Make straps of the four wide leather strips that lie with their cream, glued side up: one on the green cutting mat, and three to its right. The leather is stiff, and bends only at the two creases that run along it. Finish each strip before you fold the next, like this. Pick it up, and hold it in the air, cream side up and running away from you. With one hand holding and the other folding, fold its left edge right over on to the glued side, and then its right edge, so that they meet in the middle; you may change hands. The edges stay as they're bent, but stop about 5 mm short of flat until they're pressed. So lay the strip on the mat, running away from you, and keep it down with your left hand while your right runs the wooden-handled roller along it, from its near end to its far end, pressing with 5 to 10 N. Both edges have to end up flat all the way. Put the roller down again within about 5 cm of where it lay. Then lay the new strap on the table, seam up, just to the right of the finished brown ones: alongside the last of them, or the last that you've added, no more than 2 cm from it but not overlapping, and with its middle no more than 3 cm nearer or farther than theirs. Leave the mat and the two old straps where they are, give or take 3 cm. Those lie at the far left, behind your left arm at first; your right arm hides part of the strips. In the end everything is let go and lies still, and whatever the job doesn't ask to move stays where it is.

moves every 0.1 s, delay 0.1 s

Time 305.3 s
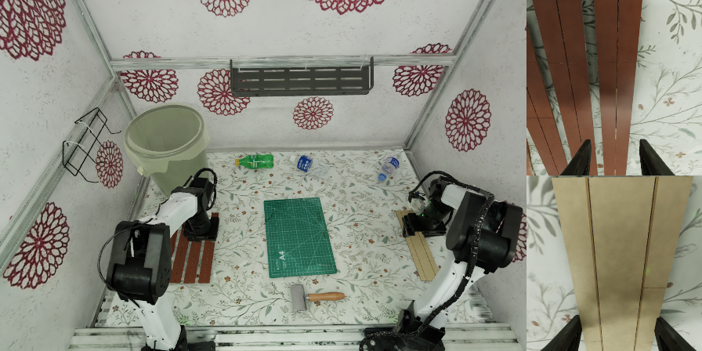C550 R631717365499600501600501500067 L450705356502600502600498500043

R474451495 L506462497503498485500
R465449498502499500500 L509464498504499485500
R458454498503500501500 L511467499505499485500
R468466497 L510473499504500488500
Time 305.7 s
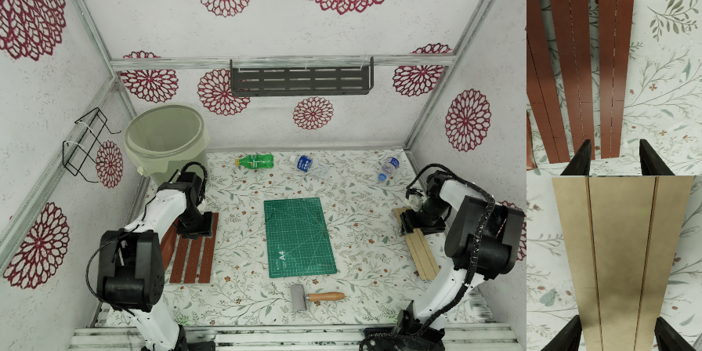C550 R624708363500600499600500502067 L450698355513599503599487503043

R467471495502502503500 L511473500505500488500
R463473494502502504500 L512471502505500487500
R454471493502501505500 L512468502506499486500
R462474494502500505500 L510471503506499489500
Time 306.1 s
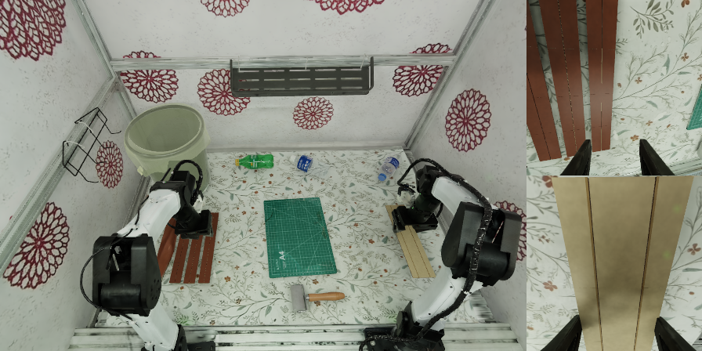C550 R615702362499600499600501502067 L451694354524597504597476504043

R462475493502501506500 L511471502506499488500
R460477492501502506500 L513471502506499487500
R452475491501501506500 L513468502506499486500
R460477493502501506500 L512471503506500488500
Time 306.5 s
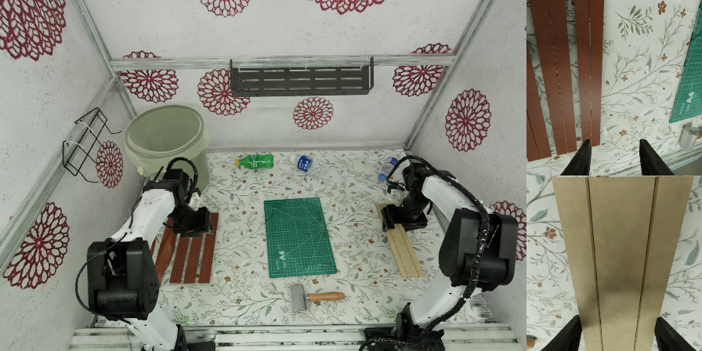C550 R604698361496600499600504503067 L453690354533594507594467506043

R461477492502502506500 L513470503507500488500
R460478492502502506500 L515470503507499487500
R453477491502501506500 L516468503507499485500
R461478492502501506500 L513472503506499488500
